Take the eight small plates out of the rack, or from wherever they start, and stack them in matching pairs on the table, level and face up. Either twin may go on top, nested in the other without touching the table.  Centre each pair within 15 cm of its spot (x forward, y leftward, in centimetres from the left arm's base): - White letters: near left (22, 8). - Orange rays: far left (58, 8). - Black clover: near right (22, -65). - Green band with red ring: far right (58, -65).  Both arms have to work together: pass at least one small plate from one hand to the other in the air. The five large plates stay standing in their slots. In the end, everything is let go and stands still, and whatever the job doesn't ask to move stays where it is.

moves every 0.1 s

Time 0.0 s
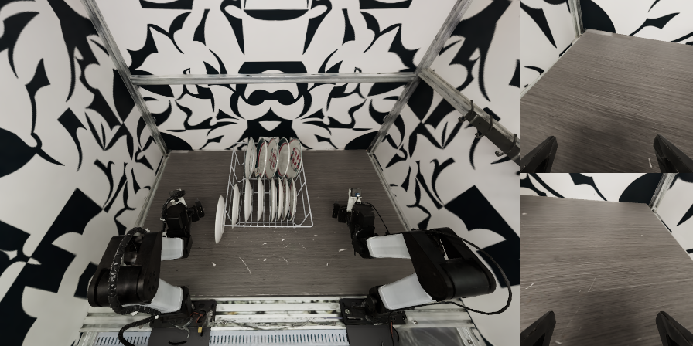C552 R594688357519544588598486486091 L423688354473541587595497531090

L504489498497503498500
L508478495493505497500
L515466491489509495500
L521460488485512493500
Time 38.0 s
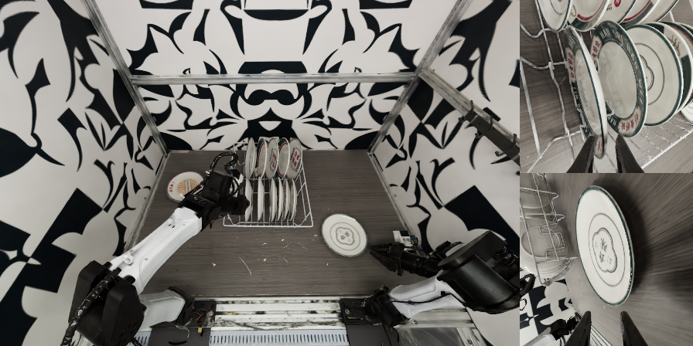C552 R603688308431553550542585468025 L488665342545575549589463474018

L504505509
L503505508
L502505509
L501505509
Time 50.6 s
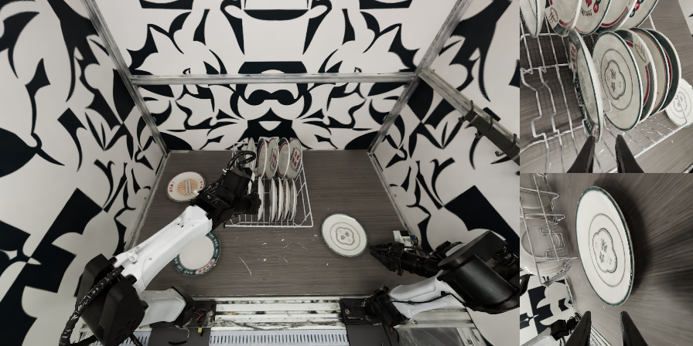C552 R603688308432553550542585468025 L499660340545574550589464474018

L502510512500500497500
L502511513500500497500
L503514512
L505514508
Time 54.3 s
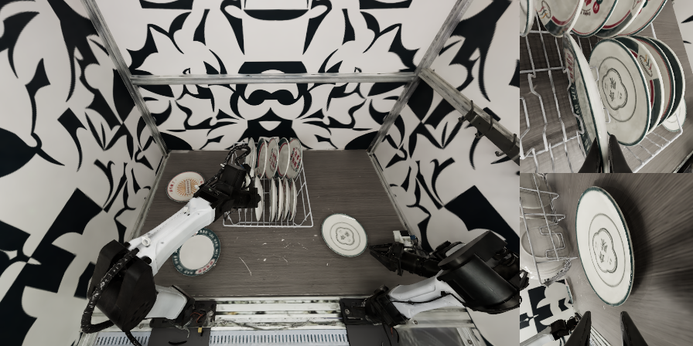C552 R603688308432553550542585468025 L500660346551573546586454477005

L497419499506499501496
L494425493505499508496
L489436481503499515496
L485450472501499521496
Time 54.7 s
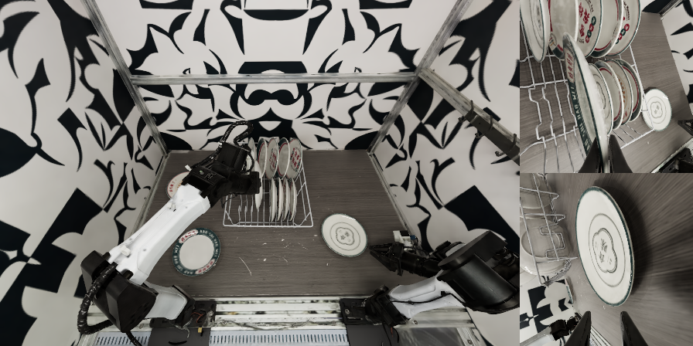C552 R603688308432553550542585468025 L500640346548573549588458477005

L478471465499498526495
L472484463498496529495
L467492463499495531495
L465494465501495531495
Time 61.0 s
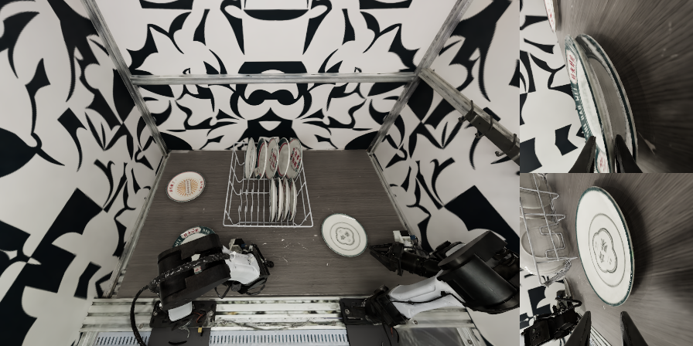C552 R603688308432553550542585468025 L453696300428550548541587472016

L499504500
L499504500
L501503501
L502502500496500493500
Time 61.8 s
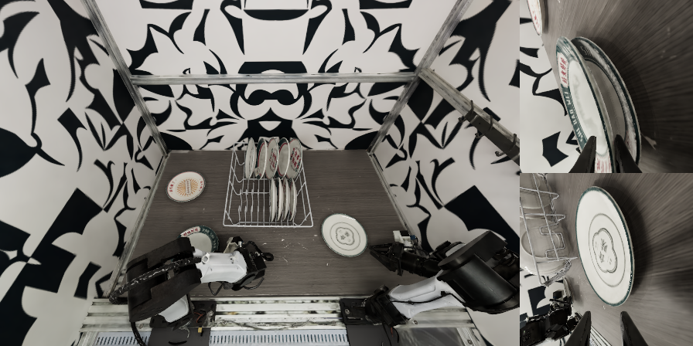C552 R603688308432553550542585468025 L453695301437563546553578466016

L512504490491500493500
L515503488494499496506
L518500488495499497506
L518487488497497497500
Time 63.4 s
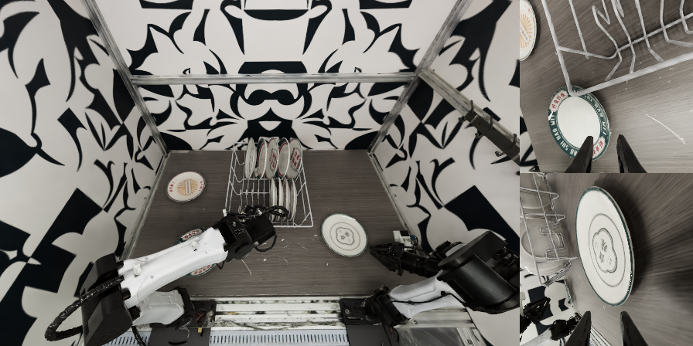C552 R603688308432553550542585468025 L478670312478587544588537471021

L552471529503501463500
L553468530503501463500
L554466531504501462500
L555463533505501462500
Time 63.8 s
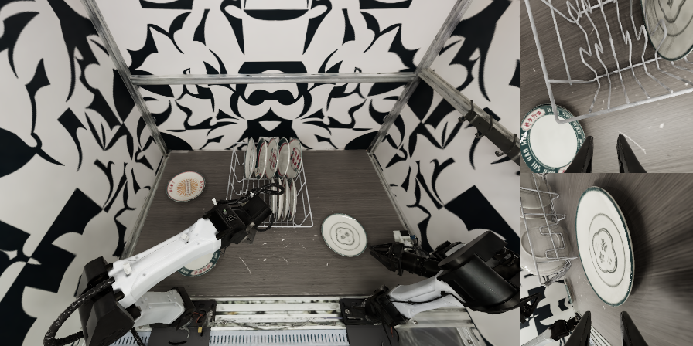C552 R603688308432553550542585468025 L485665318496590544595517475021

L555462533505502462500
L556461535506502461500
L556462536506502462500
L547469528505503469500
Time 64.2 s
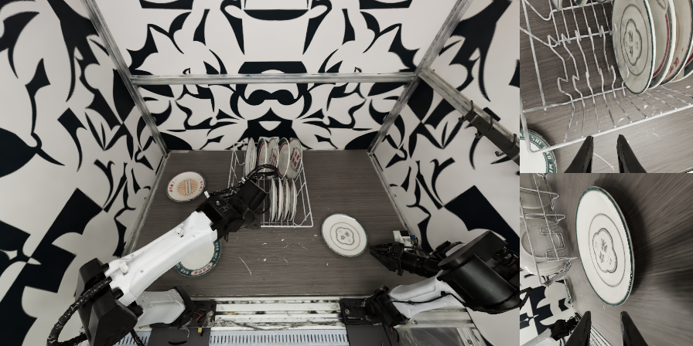C552 R603688308432553550542585468025 L496659327521586547597489477021

L545476527505503472500
L543480527505503474500
L541483528505502475500
L535484523505502479500
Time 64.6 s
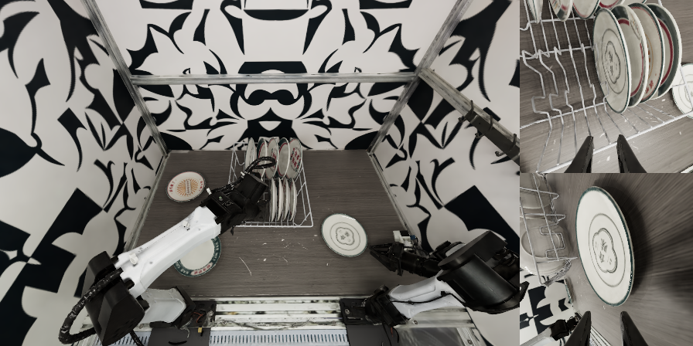C552 R603688308432553550542585468025 L502659332532582548594477477021

L530487519504502483500
L526490516504502486500
L524494515503502488500
L522495514503502489500
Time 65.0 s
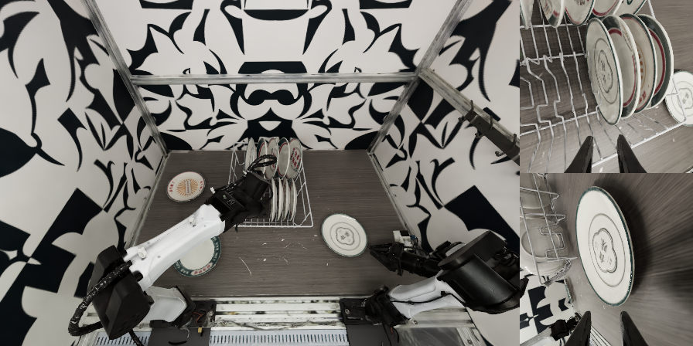C552 R603688308432553550542585468025 L506660336536579549593472477021

L521494513503502489500
L520494513503502490500
L520494513503502490500
L519493512503502490500
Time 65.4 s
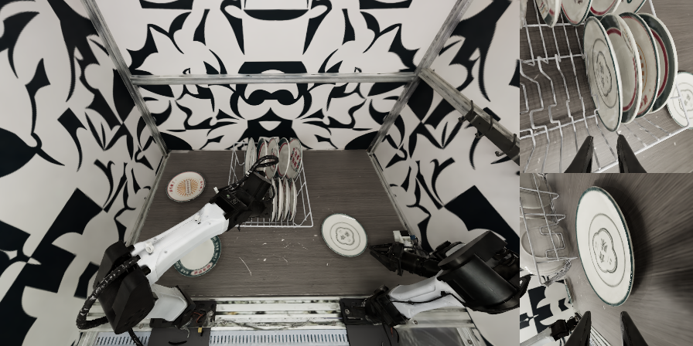C552 R603688308432553550542585468025 L507662337536579549593472477021

L517491511504502490500
L516489509504502490500
L515488509504502490500
L515488508503502490500
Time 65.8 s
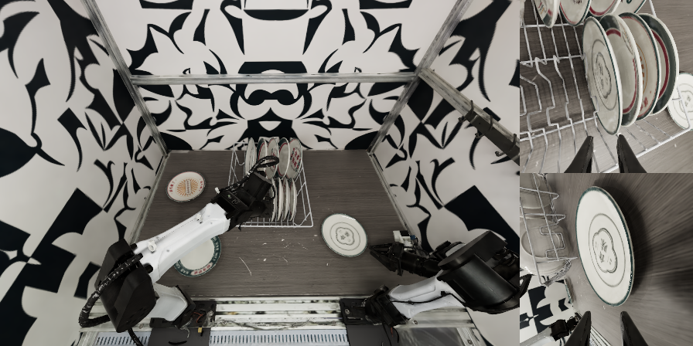C552 R603688308432553550542585468025 L508662338537579549593471477021

L515487508503502490500
L514489507503502491500
L511491506503501493500
L508494504502501496500
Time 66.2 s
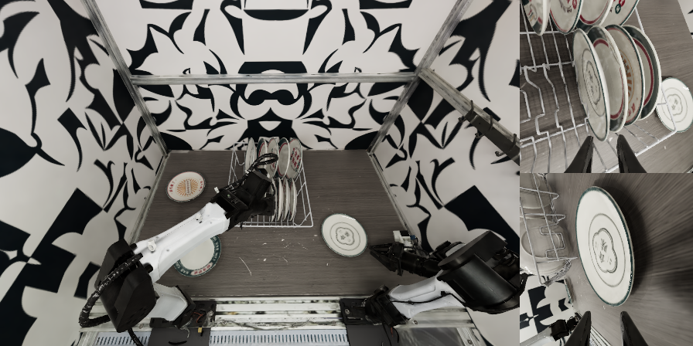C552 R603688308432553550542585468025 L511660339542575550591466475021

L504497503
hold
hold
L499498501
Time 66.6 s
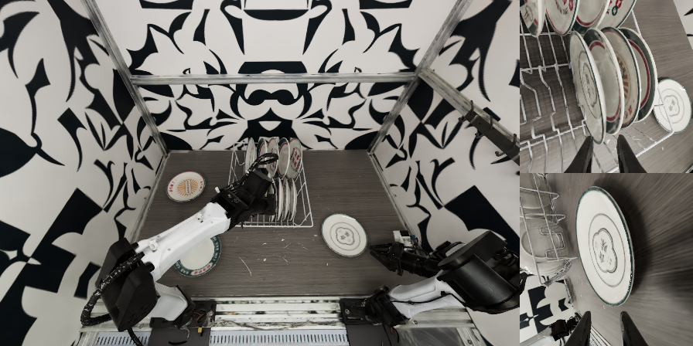C552 R603688308432553550542585468025 L512660340544574550590464474021

L499498501
L499498500
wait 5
L503505505500499499500
L506510509
L506511510
L507512510
L507510510
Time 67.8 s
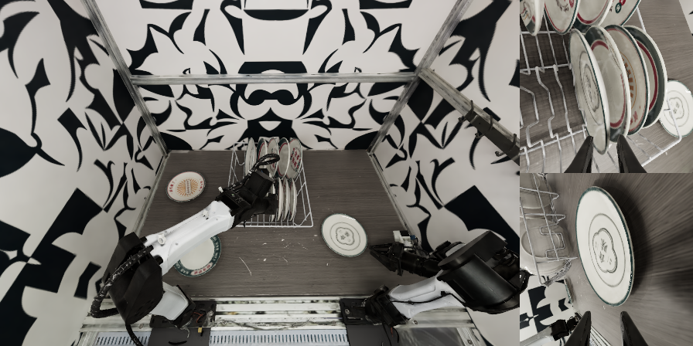C552 R603688308432553550542585468025 L513663342543575550590465475021

L508508509
L507509508
L506508508
L506507508
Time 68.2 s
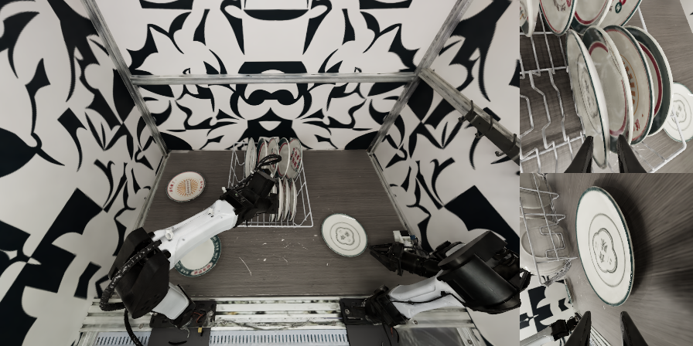C552 R603688308432553550542585468025 L514666344543575550590465475021

L506507507
L506506507
L504504505
L503501504
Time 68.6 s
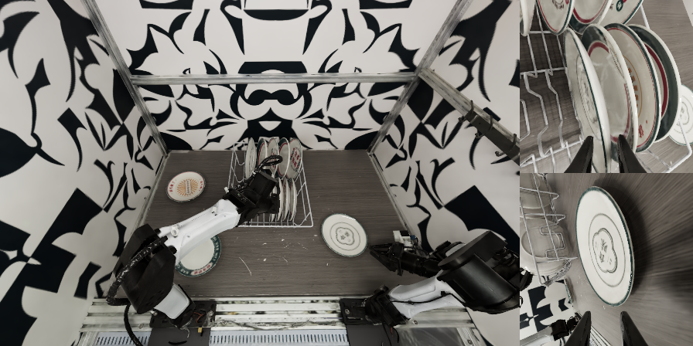C552 R603688308432553550542585468025 L515668345543575550590465475021

L503500504
L502500503
L502500503
L502501503
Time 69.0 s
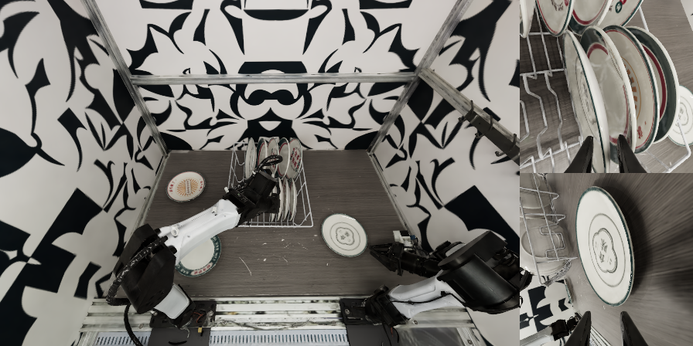C552 R603688308432553550542585468025 L516668345544575550590464475021

L502501502
L501501502
hold
hold
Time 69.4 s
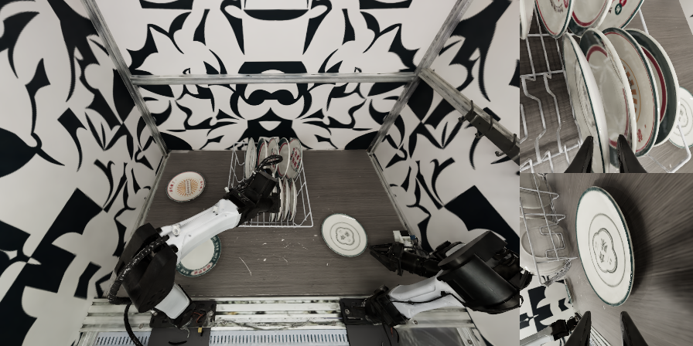C552 R603688308432553550542585468025 L516668346544574551590464475021

hold
hold
hold
R499487502501500500500 L500500499500499501479
R497475505502501499500 L500500499500499501479
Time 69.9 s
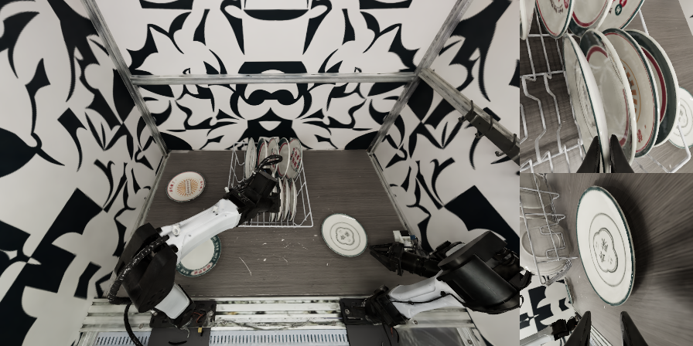C552 R603687309432553550542585468025 L516668346544574551590464475006

R494462509503501499500 L500500499500500501493
R491454513504502499500 L500501499500500500495
R489457512503502502500 L500501499500500500495
R488457512503503503516 L496498499500500496495
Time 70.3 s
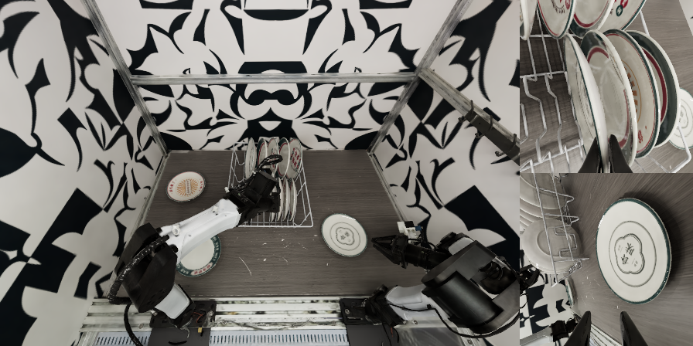C552 R601675312434554552548584473029 L516668346544574551590464476005

R488456512503503504516 L492495499499500492495
R489458512503503503509 L490493498500500489495
R488456512504504503500 L490488497500501489495
R487455511504504503500 L492484496500501491495
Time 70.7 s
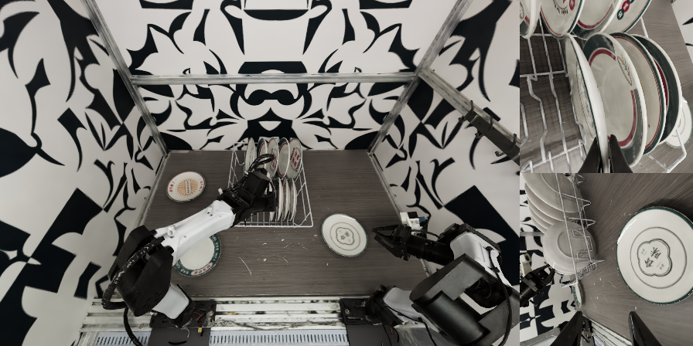C552 R597663315435553555548584476041 L513667347549571551587457477005

R488458510503503503500 L494481496501501492495
R488451511505503502500 L496465496502500494495
R486446511505503503500 L497450497503500495495
R484439511507503502500 L498434499504500496495
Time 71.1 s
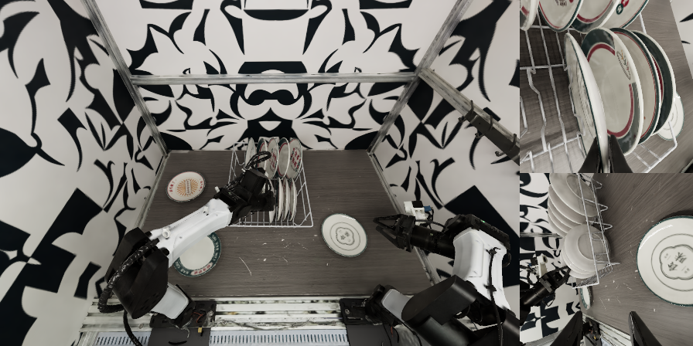C552 R593649317436551558550585480041 L513664345551573546586454478005

R483436511508503502500 L499422502506500495495
R480451515506502503500 L495423501510502500495
R477467519504500504500 L489432499512504506495
R478488524502501504500 L487446499516507513495
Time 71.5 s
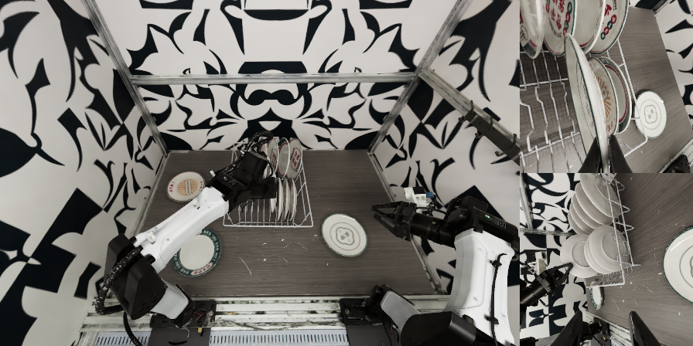C552 R586636319435548559549586485041 L513648347551571549586455476005

R483500530503503502500 L487457499518510517495
R494503525503505501500 L491465502520513519495
R504501521503506499500 L496468503522515519495
R511495518505506497500 L503472505523516519495
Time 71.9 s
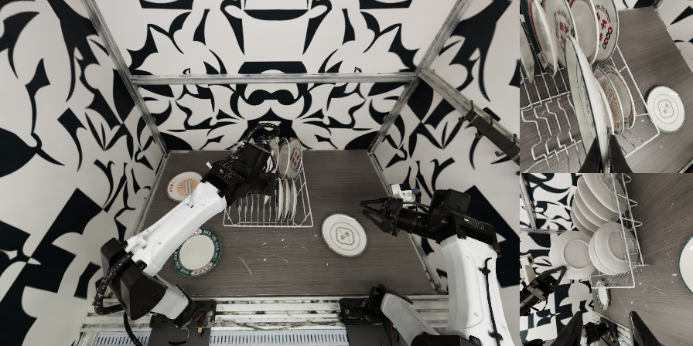C552 R579636324432546558545588484041 L510639347543572554589476460005

R509496513505504497500 L507476507523516519495
R507497510504503497500 L511478508523516518495
R506498509504502496500 L514477508524516517495
R505499507504501497500 L516475507525516517495
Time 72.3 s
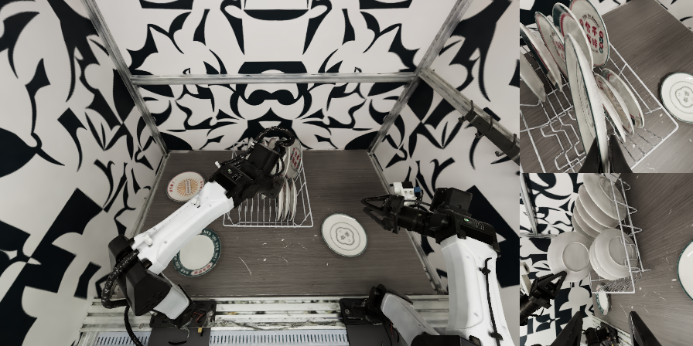C552 R580636325434545560545588483041 L513638347539572557584497446005

R504499505503501497500 L519473507527516516495
R502500503 L522472507528515515495
L524472507528514514495
L526473507529513513495
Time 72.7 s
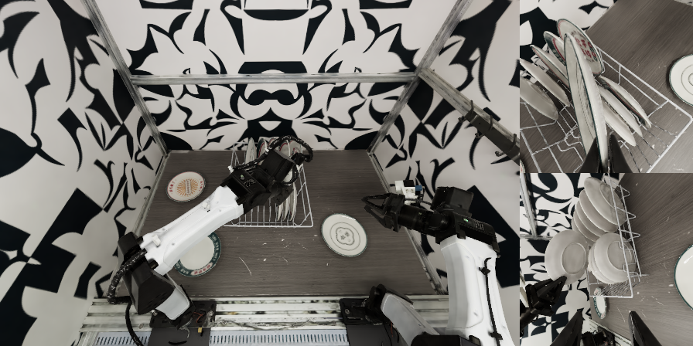C552 R582636327436545562547587485041 L520638345537569562569525432005

L527475507529513513495
L527476505529512513495
L527481504529511513495
L526487502529510514495
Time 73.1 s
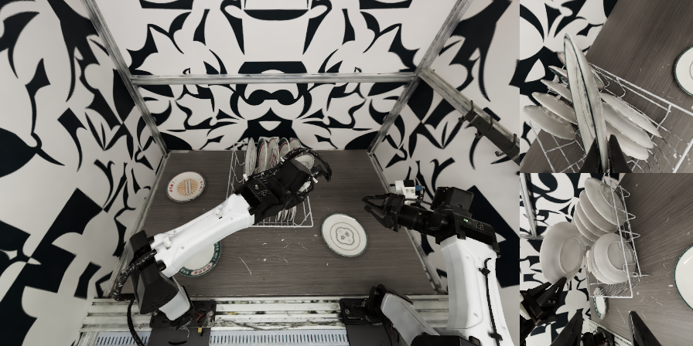C552 R582636327436545562547587485041 L528636344537562569554546430005

L526492500528510515495
L525493499528509515495
L525491498529508513495
L525491496529508512495
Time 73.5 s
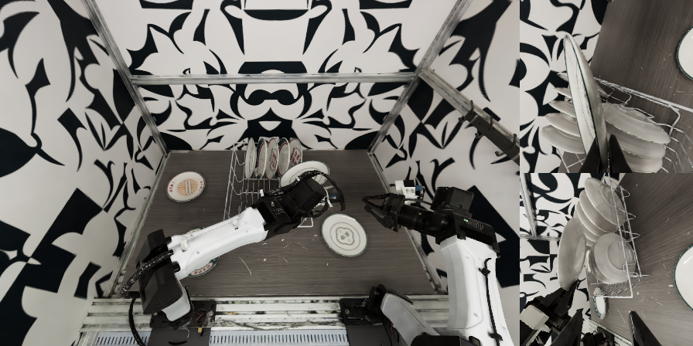C552 R582636327436545562547587485041 L537642340537554576530571436005

L524492495529507512495
L524493494529507511495
L521492494527506510495
L515487497523504506495
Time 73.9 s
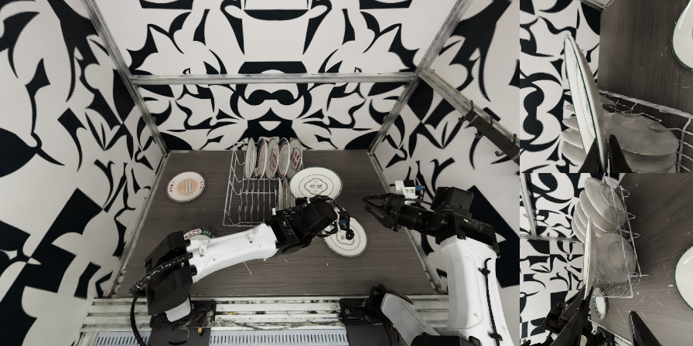C552 R582636327436545562547587485041 L545648335538545581507586449005

L512483499520503503495
L510481500519502501495
L509482499517501500495
L509486497515501500495
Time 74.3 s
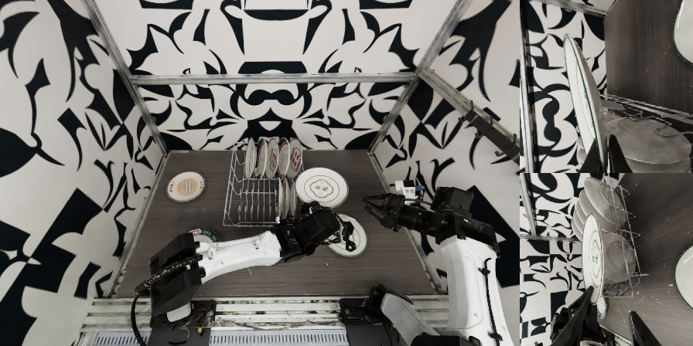C552 R582636327436545562547587485041 L548649334539538584497592460005

L507487497513501499495
L505486498512501498495
L505485499511500498495
L505484499511500497495
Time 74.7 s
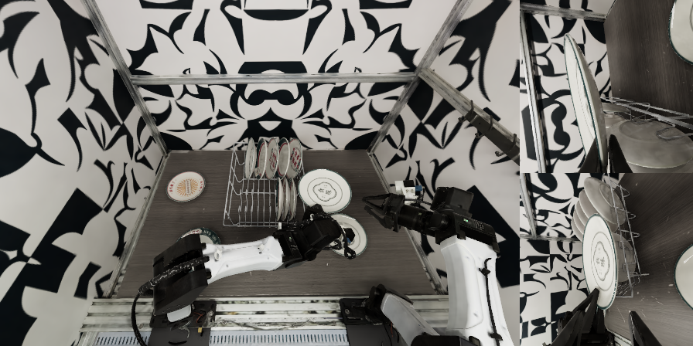C552 R582636327436545562547587485041 L550651332541534585491594466005

L505485499510500497495
L503485499508500496495
L501484501507499495495
L500483502506498494495
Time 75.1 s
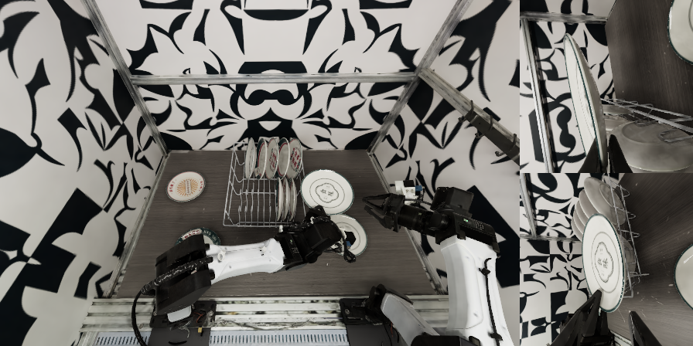C552 R582636327436545562547587485041 L551651331542532585487595470005

L500483502505498493495
L500483502504497493495
L500484501504497493495
L500486501504498494495
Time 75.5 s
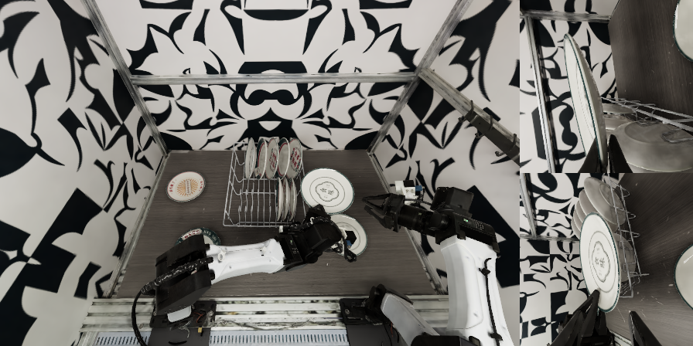C552 R582636327436545562547587485041 L551650332541531586489595471005

L500487501503499495495
L500490501502499496495
L499492500
L499494500
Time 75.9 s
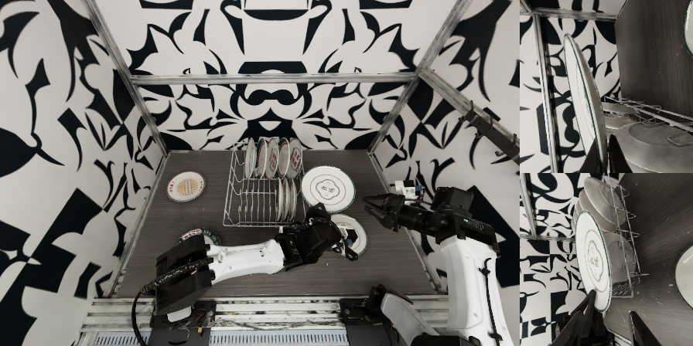C552 R582636327436545562547587485041 L551648332541527587493596474005

L499496499
L500497499
L500498499
L499498499
L499497499
L499498500
L499497500
L499497500
L499498500
L500498500
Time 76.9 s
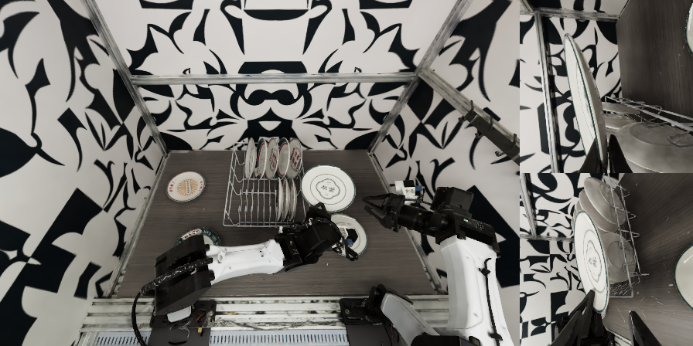C552 R582636327436545562547587485041 L551648332541526587494596474005

hold
hold
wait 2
R494504504500500501500
R487509509500499502500
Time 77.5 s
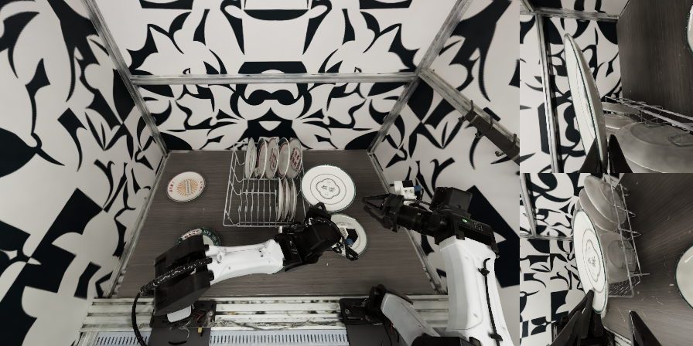C552 R580637327435545561547587485041 L551647332541526587494596474005

R483512514500500503500
R487510518500502502500
R495504518501504501500
R498501518502505500500
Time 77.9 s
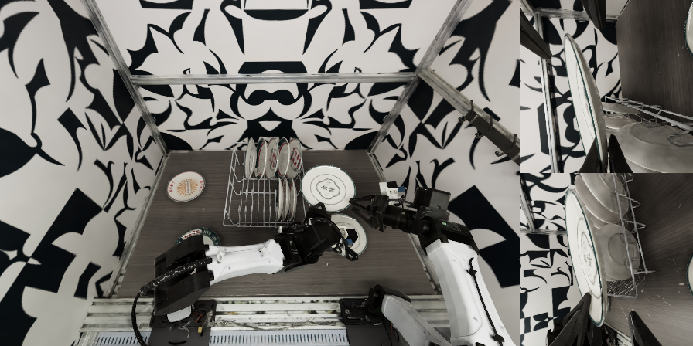C552 R574641329432545558545588485041 L551648332541526587493596474005

R499500517502505500500
R497502515502504500500
R498501514502504499500
R499501513502504499500
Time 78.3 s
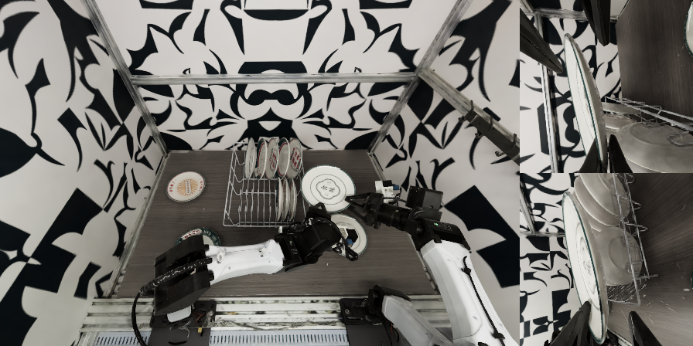C552 R572643332432544559544588485041 L551648332541526587493596474005

R499500513502503499500
R499501513502503499500
R500502512501503499500
R501502511501503499500
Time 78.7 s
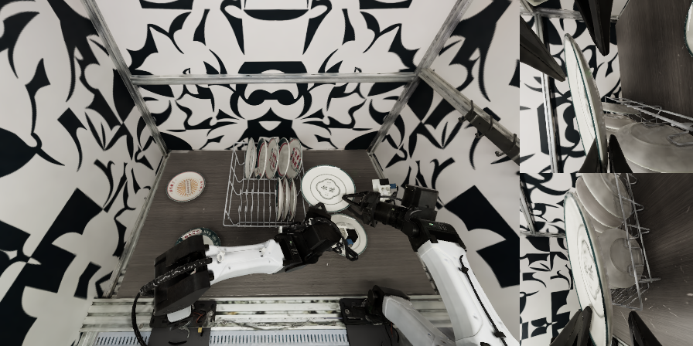C552 R570643333432544559545588486041 L551648332541526587493596474005

R503501509501503500500
R504501508501503500500
R504500507
R504500506
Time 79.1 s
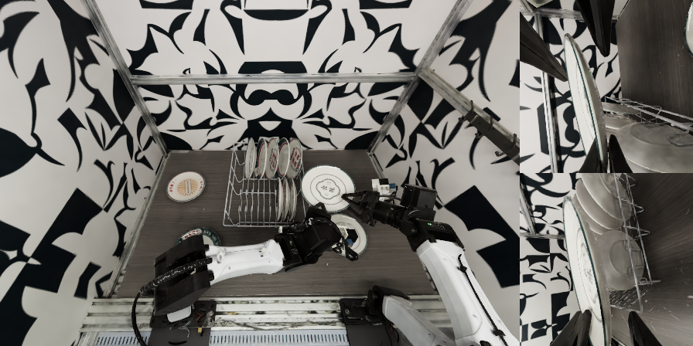C552 R570643334433543560544588486041 L551648332541526587494596474005

R503500505
R502500504
R501500502
hold
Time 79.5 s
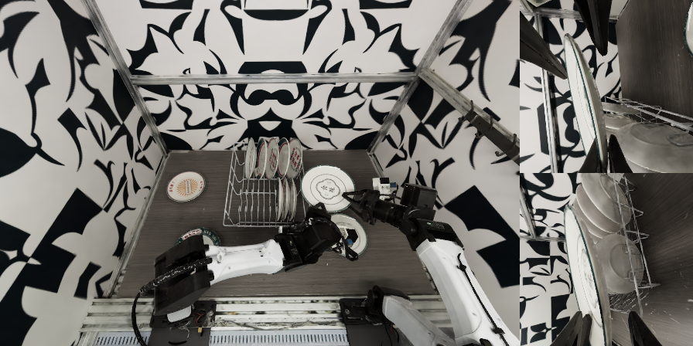C552 R571643335434543562544588485041 L551648332541526587494596474005

hold
hold
R500501500500500500460
R500501500499500500460
